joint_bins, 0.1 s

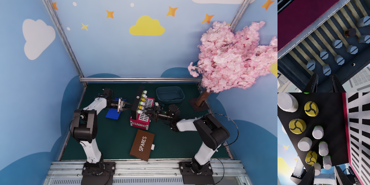R joints 29 100 37 57 -44 99, 318 0 170, 30 95 -8, -25 0 -97, 35. L joints -4 105 72 -38 78 -70, 347 111 190, -1 -98 -19, 78 -13 62, 27. Camera -131 65 903, 65 -1 -76, -1 -100 1

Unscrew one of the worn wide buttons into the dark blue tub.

129 130 130 128 128 128 97 128 128 129 126 128 129 71
